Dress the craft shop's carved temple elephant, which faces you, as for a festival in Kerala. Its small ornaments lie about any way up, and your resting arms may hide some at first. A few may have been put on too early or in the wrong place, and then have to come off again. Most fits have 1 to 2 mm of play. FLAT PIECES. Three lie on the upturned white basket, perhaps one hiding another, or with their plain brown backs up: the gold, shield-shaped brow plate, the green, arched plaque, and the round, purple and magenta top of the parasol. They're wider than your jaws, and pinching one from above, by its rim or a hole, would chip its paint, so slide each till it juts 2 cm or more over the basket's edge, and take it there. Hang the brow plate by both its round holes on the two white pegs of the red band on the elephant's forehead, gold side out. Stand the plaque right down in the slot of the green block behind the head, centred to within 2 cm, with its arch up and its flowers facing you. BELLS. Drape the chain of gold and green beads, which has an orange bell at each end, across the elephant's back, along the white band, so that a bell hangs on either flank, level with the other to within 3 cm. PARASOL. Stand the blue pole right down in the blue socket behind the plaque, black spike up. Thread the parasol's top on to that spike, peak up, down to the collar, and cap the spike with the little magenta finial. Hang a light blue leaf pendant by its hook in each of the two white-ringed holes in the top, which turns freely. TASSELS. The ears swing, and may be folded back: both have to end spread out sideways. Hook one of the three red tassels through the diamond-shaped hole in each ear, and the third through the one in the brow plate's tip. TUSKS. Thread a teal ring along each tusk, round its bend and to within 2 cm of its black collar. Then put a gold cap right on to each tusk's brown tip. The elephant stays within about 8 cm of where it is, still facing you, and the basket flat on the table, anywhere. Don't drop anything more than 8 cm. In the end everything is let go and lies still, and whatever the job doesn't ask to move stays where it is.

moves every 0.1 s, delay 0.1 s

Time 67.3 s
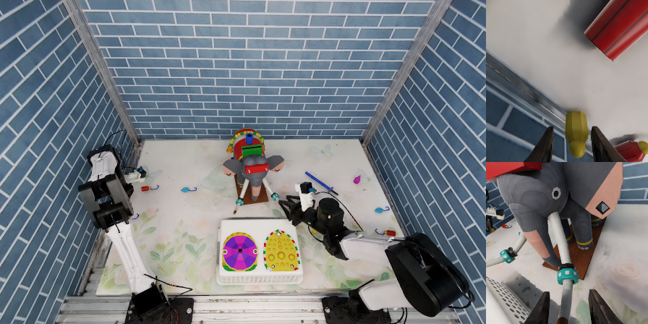C550 R539690366437530572578524558038 L379718379491599488578500437038

R501509493495499500500 L503506501
R501509494495499500500 L502506501
R501509493495499500500 L501505501
R501509493495499500500 L500503500
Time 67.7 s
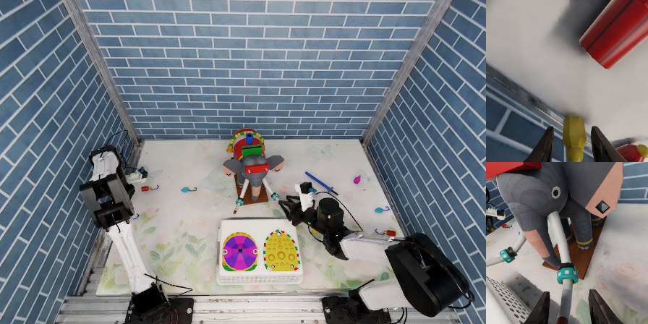C550 R539690366437530571578524558038 L380720380491599486577499437038

R501508494496499500500 L499500501
R501506495497499500500 L499499501
R500502497
hold
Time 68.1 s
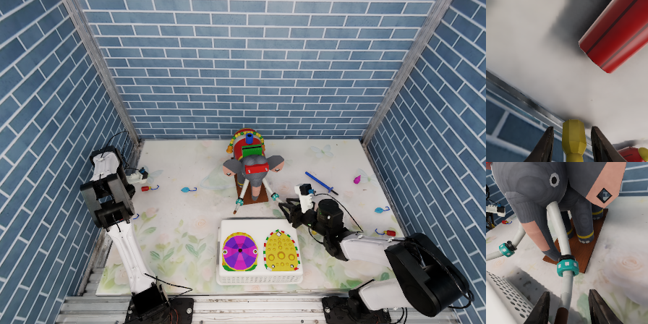C550 R539693365436533570577526558038 L380720380490599486577499437038

R500498500
R500498500
R501498500
hold
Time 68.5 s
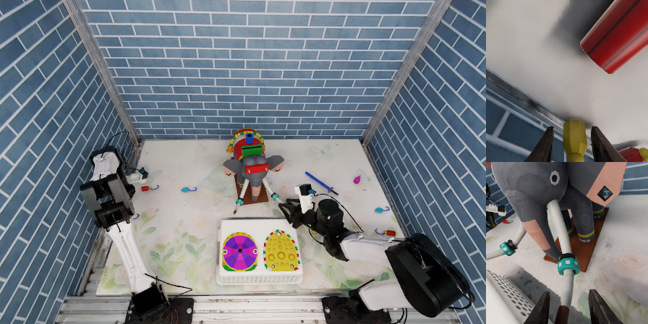C550 R539693364436533569577527558038 L380720380490599486577499437038

hold
hold
L500499500500500500476
L500499500500500500476
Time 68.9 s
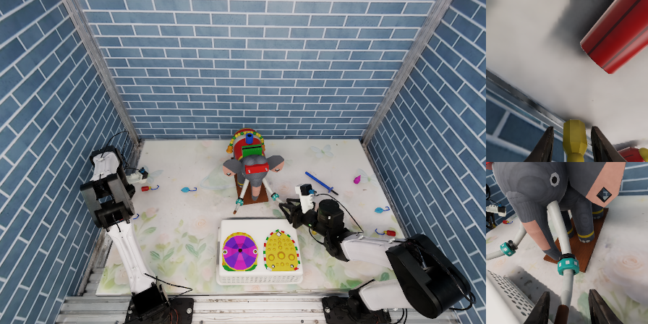C550 R539692364436533570577527558038 L380720380490599486577499437027

L500499500500500500487
L500499500500500500494
L500499500500500500494
L500499500500500500494
L500499500500500500505
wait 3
R507519482484500487500 L500481499501499500500
R515538464468501474500 L501462498
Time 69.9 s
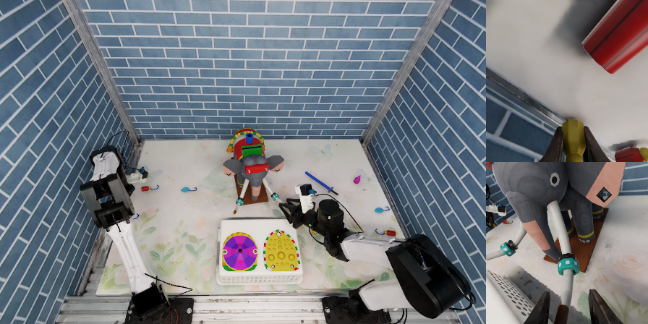C550 R540694364437536569578527557038 L380719380490599487577499437019

R526531450457501465500 L507460502505495505500
R535522442451502461500 L514466505509492509500
R552517451445509462500 L532473496513487511500
R564512459440516463500 L544475495519484513500
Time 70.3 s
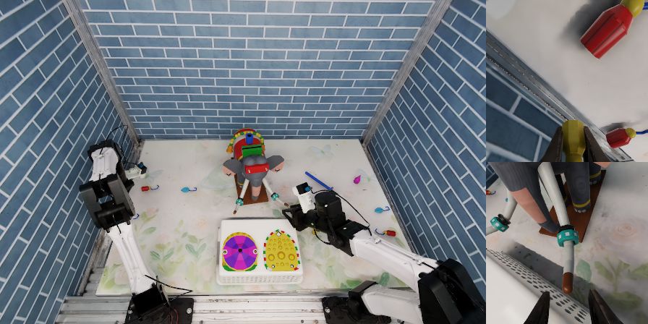C550 R544694356450568553585524547038 L384711380486598490580506440019

R572511473440521464500 L555473488523483513500
R577515484442524466500 L559470489528482513500
R568531477448516468500 L561470487530483511500
R554541467454506471500 L561472486530483508500
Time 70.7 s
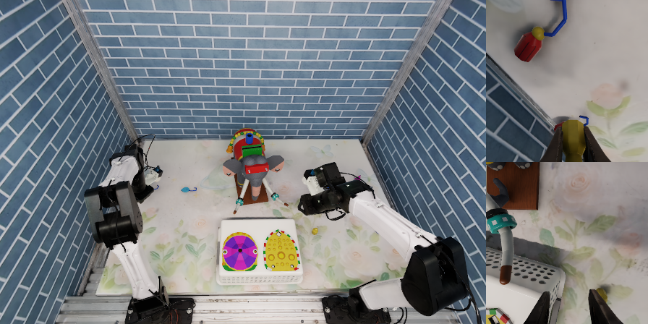C550 R562695360481596521597515516038 L407705370476597504584523451019

R534540462462498476500 L561475484531485504500
R520532468470493481500 L561477483531486501500
R512520476480493487500 L561477482531489497500
R508512483486494491500 L562476483531490494500
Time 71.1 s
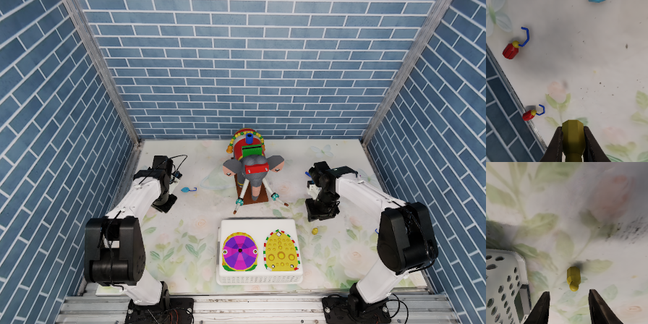C550 R570708352499600490599502514038 L430698361473593526586536463019

R505505487490496494500 L562476483531492489500
R504502490492496495500 L563477482530493486500
R503500491494497496500 L563478482528494481500
R503499491494497496500 L565477483527495477500
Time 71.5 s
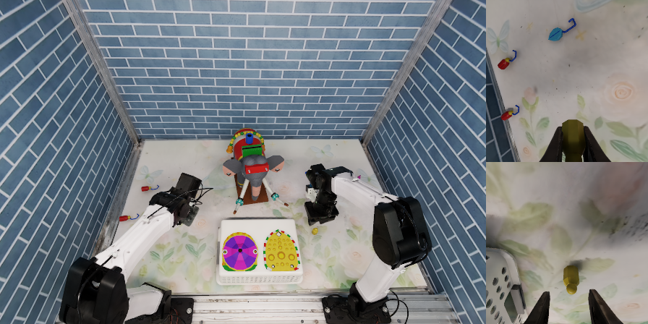C550 R570710351501599487599501515038 L453692352485585550589534469019

R503499491494497496500 L565476484525496473500
R503499491494497496500 L566475484523496470500
R503499492495497497500 L564475485519497469500
R503500493496498498500 L562475486516497468500
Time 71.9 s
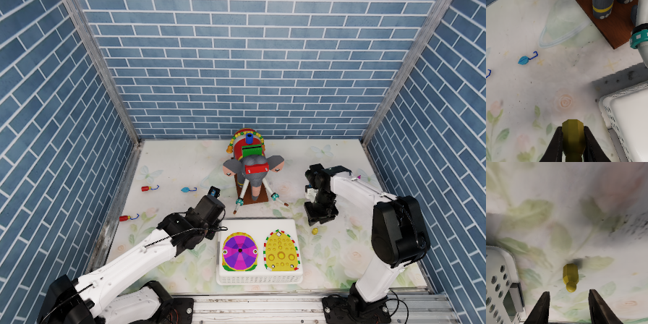C550 R570710350503599484599500517038 L476686343508576565593517468019

R502500495497499499500 L552483493511498473500
R501500498 L544490500508499479500
L529499513506499486500
L518507522505499492500
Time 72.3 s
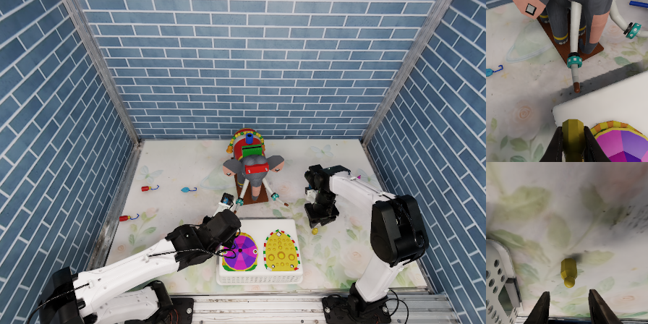C550 R571710349504598481598499518038 L491684340525569568594501465019

L509510521504498496500
L503509518503498497500
L503503511503499497500
L502500508503500497500
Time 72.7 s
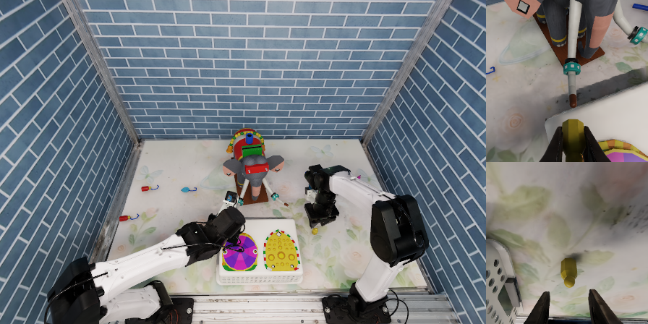C550 R571710349504598481598499518038 L492688344523569569595500468019

L503498505503500497500
L502498505503500498500
L502499505503500498500
L502499505503500498500
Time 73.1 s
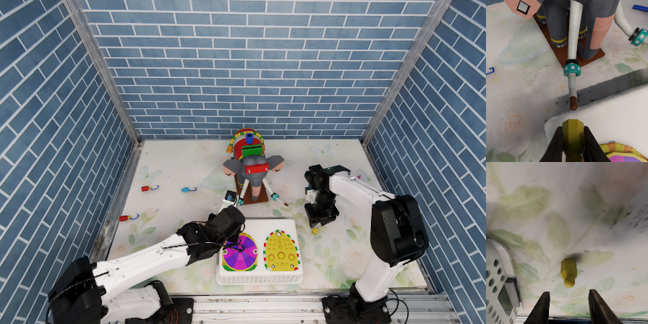C550 R571710349504598481598499518038 L493688344524568569595500467019

L501499504502500498500
L500499503
L500499502
hold
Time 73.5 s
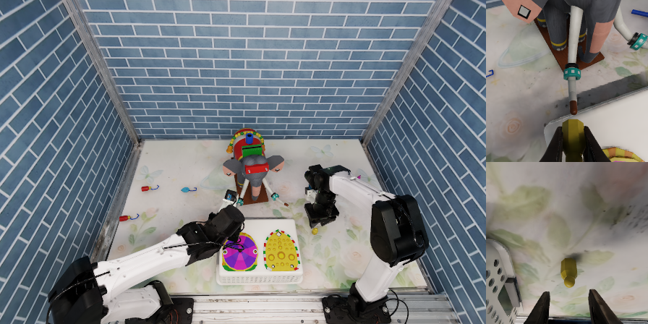C550 R571710349504598481598499518038 L493687346525567570595499468019

hold
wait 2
L501501502
L503501504501500500500
L503503505
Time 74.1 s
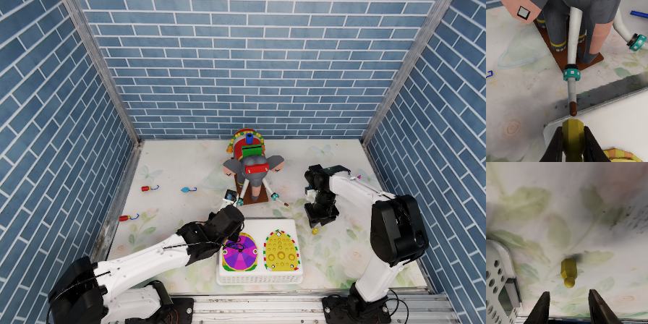C550 R571710349504598482598499518038 L493688346525567570595499467019

L502505505500500501500
L501504504
L500502502
hold
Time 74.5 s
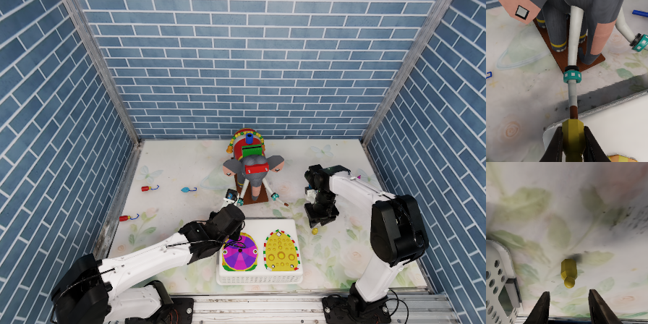C550 R571710349504598482598499518038 L493689347524567570595500468019

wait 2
L499502502501499501500
L497503503502498501500
L496505504502497502500
L496505504501498502500
L499503504
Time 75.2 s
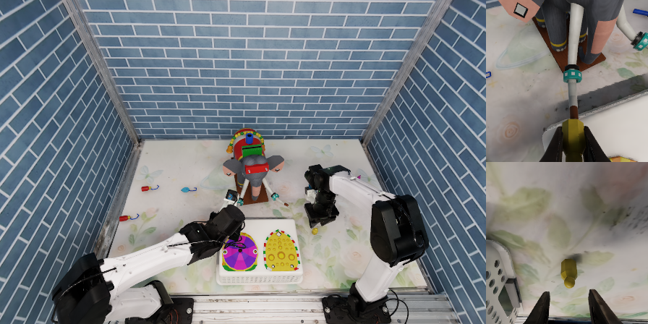C550 R571710349504598482598499518038 L493690347524567571595500468019

L501501505501500500500
L504501506
L505500506
L506500507501501499500
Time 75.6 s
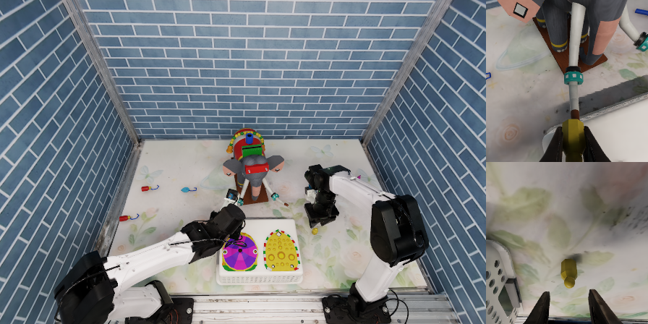C550 R571710349504598482598499518038 L494691349524566571595500468019

L505498509
L505496509
L505497509501500498500
L505497510
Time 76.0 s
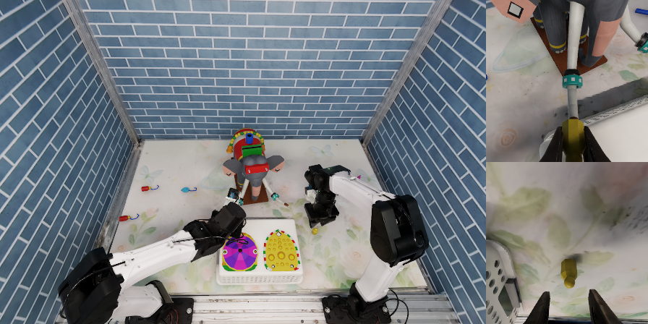C550 R571710349504598482598499518038 L495692350525566571594500467019

L504498507501499499500
L502499504
L501497503
L500500500500500500500
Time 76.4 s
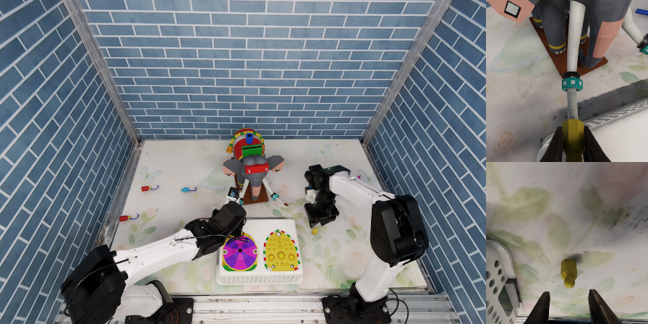C550 R571710349504598482598499518038 L495693351525566571594499467019

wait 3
R500514500502496500500 L500500500500500500514
R500528501503491500500 L500500500500500500511
R501535496502491500500 L500500500500500500507
R501534493500493500500 L500499499
